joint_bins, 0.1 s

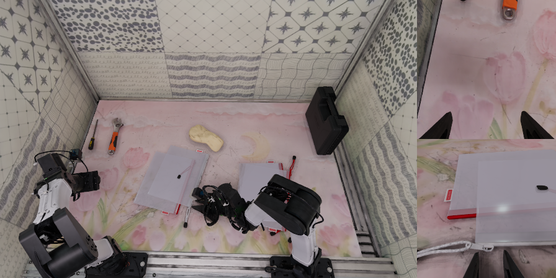R joints 53 111 30 49 -17 -11, 209 51 13, 26 82 -51, 95 -30 0, 23. L joints 37 75 44 -32 12 24, 259 451 91, 48 7 -87, 17 -99 1, 74. Camera -122 -17 946, 56 3 -83, 3 -100 -1

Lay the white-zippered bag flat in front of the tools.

128 129 130 127 128 128 65 128 128 128 128 128 128 200
